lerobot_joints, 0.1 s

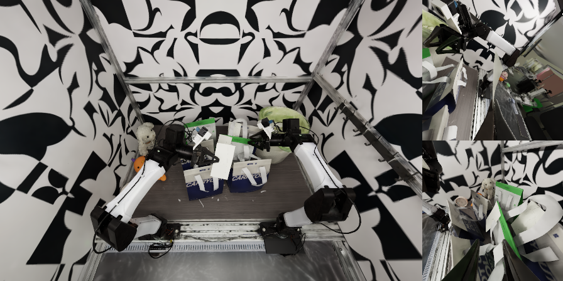R joints 0 86 82 -46 -62 -36, 348 -153 317, 29 89 -36, 92 -36 -16, 38. L joints -26 74 74 -26 75 -11, 192 31 386, -23 -97 -11, -79 12 60, 0. Camera -118 61 893, 63 -2 -78, -1 -100 1
{"right_j1.pos": 0.5, "right_j2.pos": 86.0, "right_j3.pos": 82.3, "right_j4.pos": -45.5, "right_j5.pos": -62.1, "right_j6.pos": -35.6, "right_grip.pos": 40, "left_j1.pos": -25.8, "left_j2.pos": 73.5, "left_j3.pos": 73.9, "left_j4.pos": -25.9, "left_j5.pos": 74.6, "left_j6.pos": -11.1, "left_grip.pos": 0}

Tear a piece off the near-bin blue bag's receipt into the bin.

{"right_j1.pos": -2.0, "right_j2.pos": 86.0, "right_j3.pos": 79.3, "right_j4.pos": -11.6, "right_j5.pos": -67.7, "right_j6.pos": 1.6, "right_grip.pos": 40, "left_j1.pos": -26.5, "left_j2.pos": 86.2, "left_j3.pos": 85.5, "left_j4.pos": -22.1, "left_j5.pos": 74.9, "left_j6.pos": -12.0, "left_grip.pos": 0}
